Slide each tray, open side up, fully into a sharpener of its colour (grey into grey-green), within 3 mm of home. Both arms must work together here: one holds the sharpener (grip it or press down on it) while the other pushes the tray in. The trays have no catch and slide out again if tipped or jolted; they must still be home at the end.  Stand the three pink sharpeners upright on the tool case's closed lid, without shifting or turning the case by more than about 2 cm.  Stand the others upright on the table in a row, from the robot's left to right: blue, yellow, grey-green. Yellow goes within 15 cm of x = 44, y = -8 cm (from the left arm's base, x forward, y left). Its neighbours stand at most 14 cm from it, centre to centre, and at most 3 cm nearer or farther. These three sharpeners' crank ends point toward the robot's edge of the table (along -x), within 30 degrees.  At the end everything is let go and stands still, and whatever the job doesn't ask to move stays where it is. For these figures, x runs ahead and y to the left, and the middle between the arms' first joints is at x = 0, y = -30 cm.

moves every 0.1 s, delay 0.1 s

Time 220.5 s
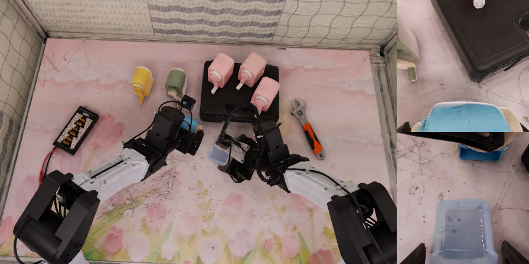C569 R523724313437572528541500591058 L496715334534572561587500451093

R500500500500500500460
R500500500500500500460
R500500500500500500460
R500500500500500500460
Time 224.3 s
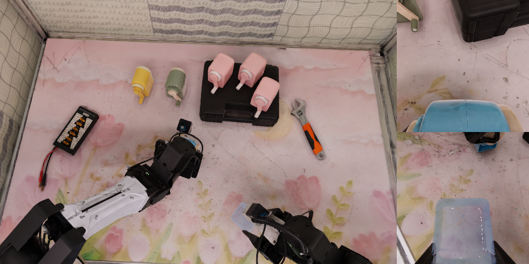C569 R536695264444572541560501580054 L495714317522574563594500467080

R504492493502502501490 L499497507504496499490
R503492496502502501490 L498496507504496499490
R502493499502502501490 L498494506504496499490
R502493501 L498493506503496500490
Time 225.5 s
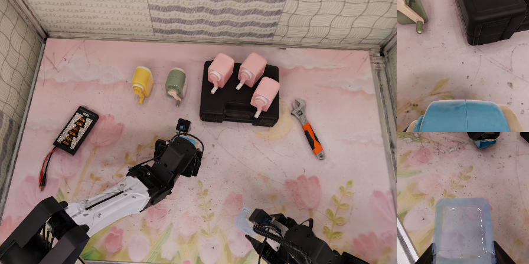C569 R537694262445571543561500579054 L494715318520573565595501470080

R499496501 L502496503
R499498501 L501497502
hold
hold
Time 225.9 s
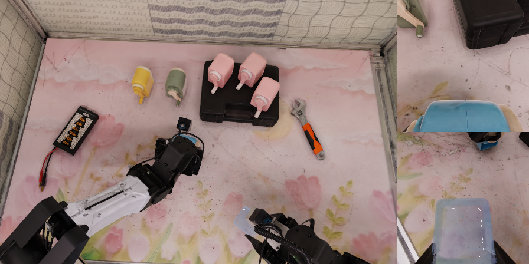C569 R537693262444571544561500579054 L495714319521572566595500470080

hold
L500503499
L500506499
L500509499
L499512499
L498512497
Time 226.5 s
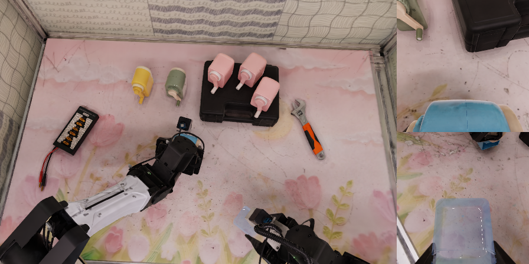C569 R537693262444571544561500579054 L495714320521571567595499470080

L498511496
L497510495
L497510495
L497510494
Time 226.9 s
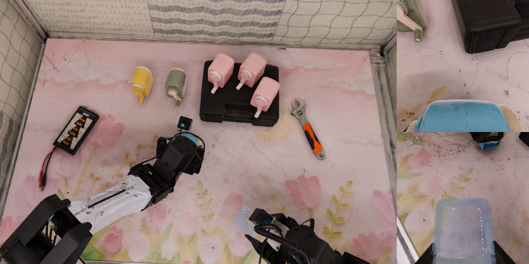C569 R537693262444571544561500579054 L496714320522571567595499470080

L497511494
L496509494498501502515
L497505496499500502515
L499497498499501501514
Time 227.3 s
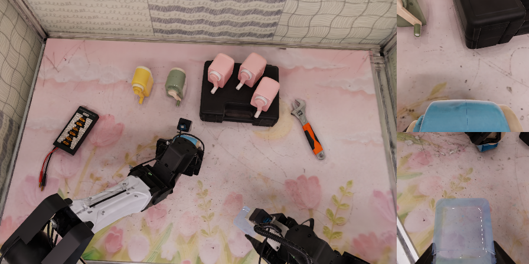C569 R537693262444571543561500579054 L495716319521572567595500470092

L499493498
L498480497
L498466495
L498444495
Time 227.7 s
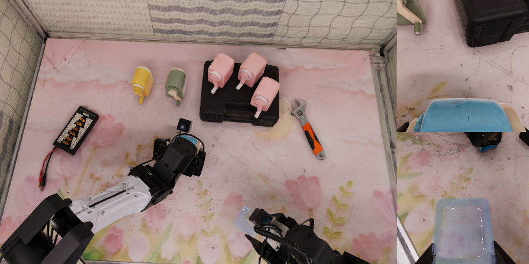C569 R537693262444571543561500579054 L495715319520573566595500470093

L498429495501501500500
L497439493500509501500
L494456491499517503500
L493475488497523505485
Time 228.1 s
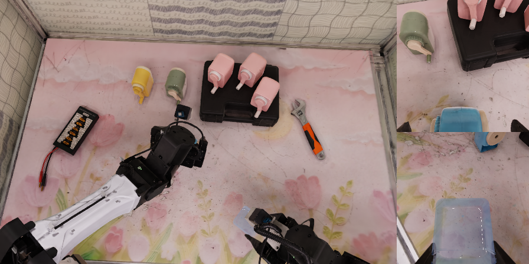C569 R537693262444571544561500579054 L496692320527567569594498465093

L494481490497527505485
L499477492499529502491
L503472492501531500500
L505471492501532499500
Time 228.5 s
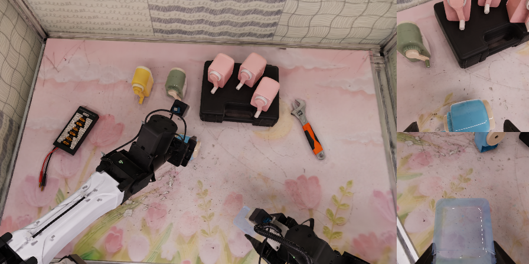C569 R537693262444571544561500579054 L492689321538570560584501446079

L506473490501532499500
L506476489501533498500
L505481488501533498500
L505487487500533498500
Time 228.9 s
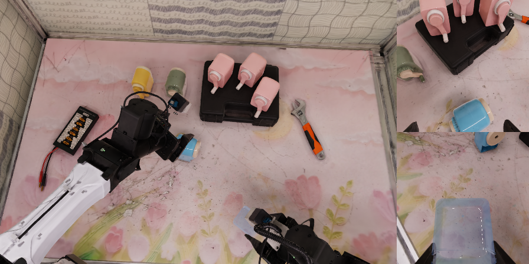C569 R537693262444571544561500579054 L492683322551568552570502428079

L506493487500533498500
L507500486498533498500
L506504486498533498500
L505507486498533497500
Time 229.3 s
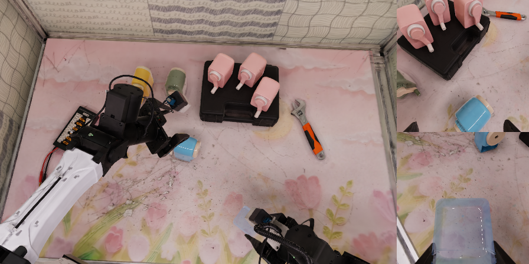C569 R537693262444571544561500579054 L492681322564567538549503413079

L505508485499533496500
L504512484498533495500
L504514483498533495500
L503517483498533494500
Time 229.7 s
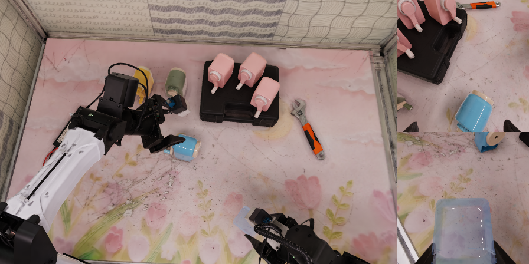C569 R537693262444571544561500579054 L492686323571567519523503403079

L503519482497532494500
L503511482497524494500
L502508482496521494500
L502504482496519494500
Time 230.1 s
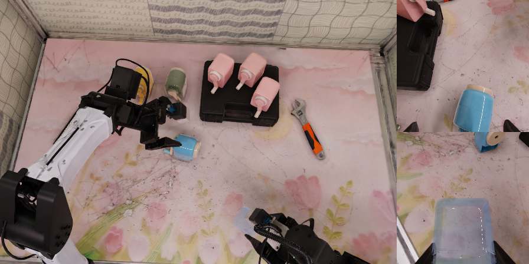C569 R537693262444571544561500579054 L492695322574567499496503400079

L502504486496517493500
L501504485495514494500
L500503484493512494500
L501499486494510494500
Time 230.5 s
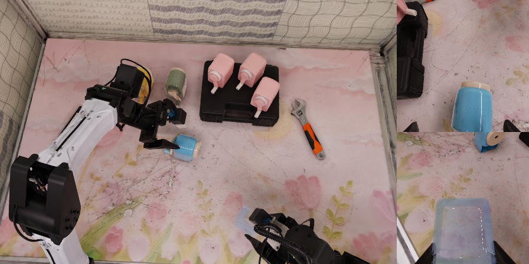C569 R537693262444571544561500579054 L492699322574567490482505402079

L501499487494510494500
L500499486493509495500
L500499487492508495500
L500498487492507495500
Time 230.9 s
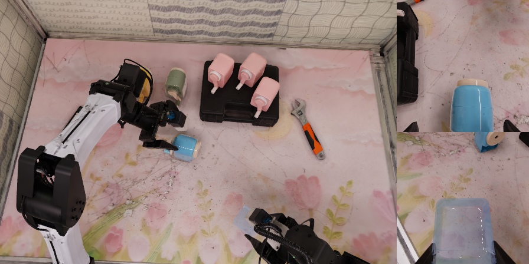C569 R537693262444571544561500579054 L492701322573567484474507404079

L501496486492505495500
L501494486492503495500
L501492487492502495500
L502491488492501495500
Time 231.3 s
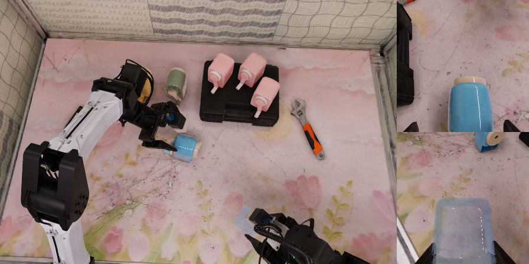C569 R537693262444571544561500579054 L492702321572567482470507405079

L502491488491501495500
L502491489491500495500
L501493490492500496500
L500496491493500497500
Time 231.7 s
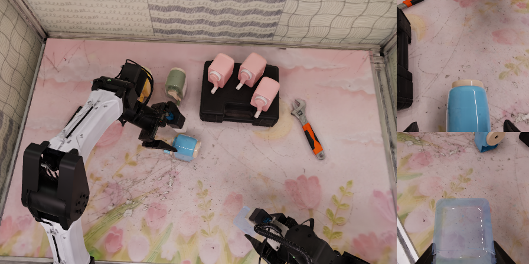C569 R537693262444571544561500579054 L492701320574565480469505405079

L500498493495500498500
L500499496
hold
hold
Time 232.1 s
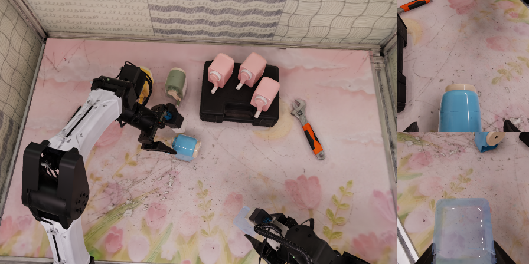C569 R537693262444571544561500579054 L492700318575562476470500405079

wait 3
L503510501
L507518500
L508528500
L508534498
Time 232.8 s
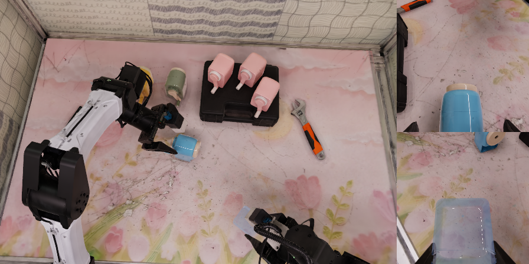C569 R537693262444571544561500579054 L492703319575562477470501405079

L507534499
L507530499
L506523500
L505519499
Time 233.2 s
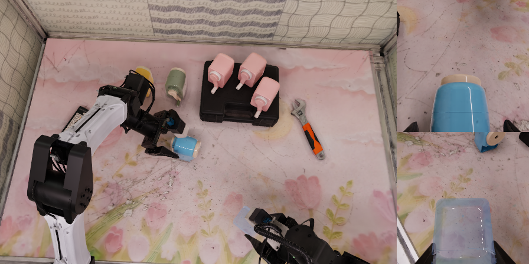C569 R537693262444571544561500579054 L493711319575562477470500405079

L505513498
L505509497
L504507497
L504506496
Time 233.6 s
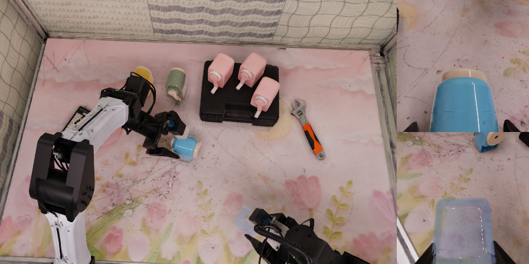C569 R537693262444571544561500579054 L493714320576562478470502405079

L504506495
L504506495
L504505496
L502503498
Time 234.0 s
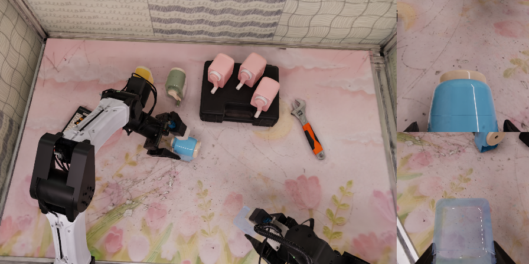C569 R537693262444571544561500579054 L494715319575562477470501405079

L500502499500499501460
L499501500500499501460
L499500500500500501460
L499500500501500501460
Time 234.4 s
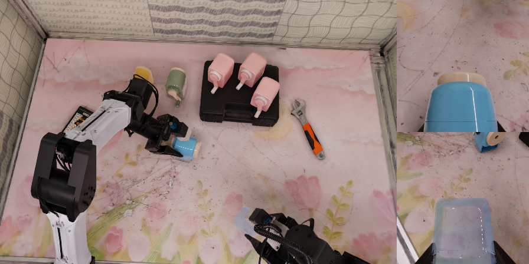C569 R537693262444571544561500579054 L494715318576561477470501405056

L499500500501500501460
L499500500501500501460
L499492500
L499485500
L501472495501502501490
L504460490500503501490
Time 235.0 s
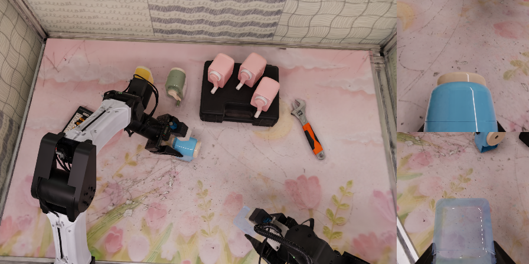C569 R537693262444571544561500579054 L494715318575562476470500405056

L510452480501506499490
L515448473503509497490
L517450468503511496490
L517455465502512496490
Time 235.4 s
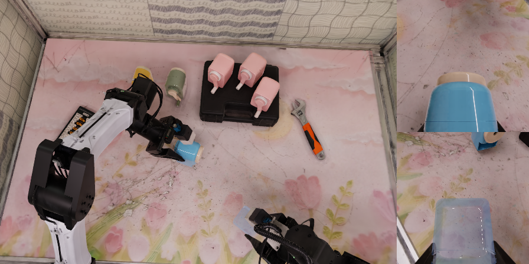C569 R537693262444571544561500579054 L498706311572563470463498407056

L517460463501512496490
L516461463501511495490
L517460462501511495490
L517459460501511494490
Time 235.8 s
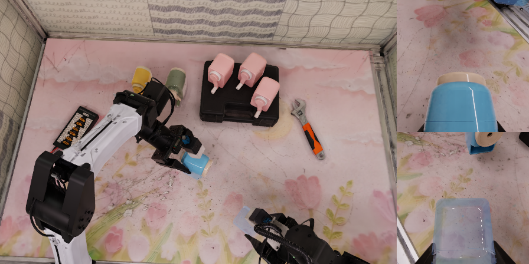C569 R537693262444571544561500579054 L502700301569562462454498411056

L515462464500510494490
L514464465499510494490
L512466469499509494490
L509470477499506494490
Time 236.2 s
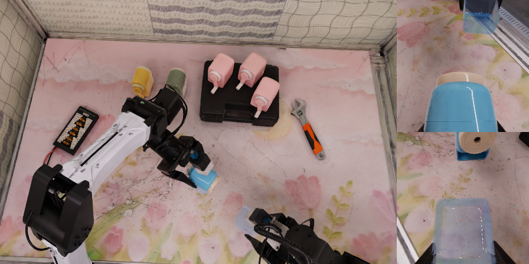C569 R537693262444571544561500579054 L507694291564562455444498417056

R494500504 L508470482500505493490
R490501507 L507470486500503493490
R489500508 L506471489500503493490
R488496509 L506473492501502493490
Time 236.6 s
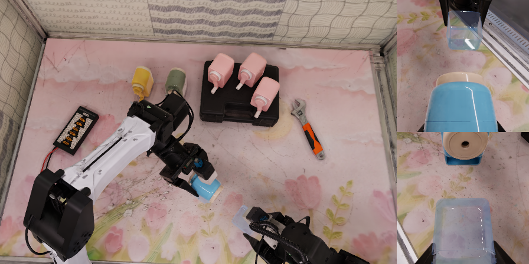C569 R536695263446572543561500579054 L508692285561562451440496420056

R487492509502500503490 L505474496501501492490
R487491509502500504490 L504475498502500492490
R488493508502500503490 L504475498502500492490
R490494507502500503490 L504475498502500492490
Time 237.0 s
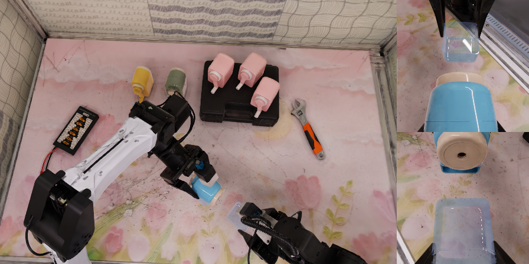C569 R532695265446572543561500579054 L508691284561561450439496421056

R490493507501500503490 L504478498501500493490
R490493507 L503485499500500495490
R492493506 L501494500
R494494503
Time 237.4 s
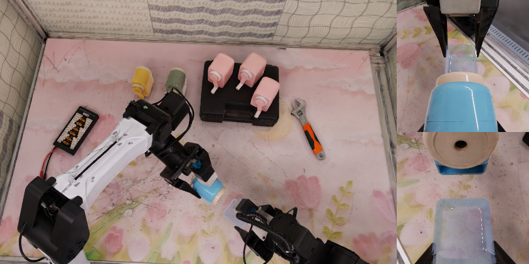C569 R531695267446572543562500579054 L509685284565558451439501421056

R496495502 L499502501
R497495501 L500503501
R497495501 L500503501
R497495500 L500503501
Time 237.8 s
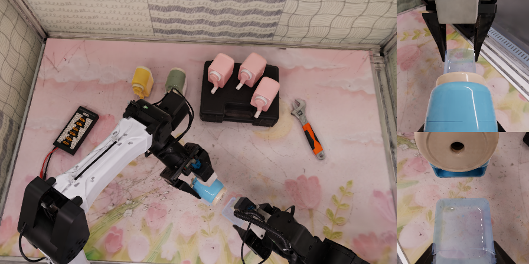C569 R530695267446572543562500579054 L509684283565557450439501421056

R497495500 L500503501
R498496500 L500503501
R499498500 L500502501
L500502501
